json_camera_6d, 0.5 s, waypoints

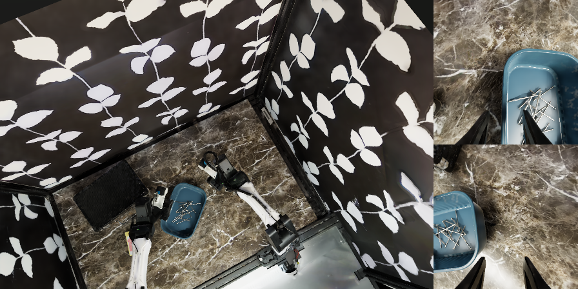R -30 150 1297, -54 8 84, 52 -75 41, 41. L -226 257 1297, 35 -33 88, 92 30 -26, 42. Camera 1415, 1 -25 -97
{"right": {"position": [-0.030, 0.150, 1.297], "rotation": [-0.667, -0.651, -0.363, 0.516, -0.755, 0.406], "gripper": 0.041}, "left": {"position": [-0.226, 0.257, 1.297], "rotation": [0.176, -0.898, -0.404, 0.919, 0.297, -0.259], "gripper": 0.042}}

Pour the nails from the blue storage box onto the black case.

{"right": {"position": [0.029, 0.128, 1.293], "rotation": [-0.596, -0.723, -0.349, 0.619, -0.691, 0.375], "gripper": 0.042}, "left": {"position": [-0.220, 0.264, 1.324], "rotation": [0.169, -0.901, -0.398, 0.922, 0.287, -0.259], "gripper": 0.042}}
